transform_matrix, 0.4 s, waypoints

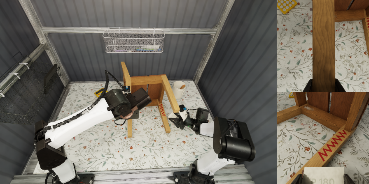R 339 -256 78, 63 67 -39, 73 -68 1, 54. L 253 28 262, 55 1 -84, 2 -100 0, 28. Camera -121 -5 805, 68 -3 -73, -2 -100 2
right matrix: 0.264 0.729 0.631 0.339 0.293 -0.684 0.668 -0.256 0.919 0.009 -0.394 0.078; gripper: 0.054
left matrix: 0.835 0.016 0.550 0.253 0.015 -1.000 0.006 0.028 0.550 0.004 -0.835 0.262; gripper: 0.028

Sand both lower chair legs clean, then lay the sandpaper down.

right matrix: 0.345 0.644 0.682 0.397 0.286 -0.765 0.577 -0.239 0.894 -0.004 -0.448 0.072; gripper: 0.050
left matrix: 0.838 0.014 0.546 0.253 0.014 -1.000 0.004 0.027 0.546 0.004 -0.838 0.259; gripper: 0.019
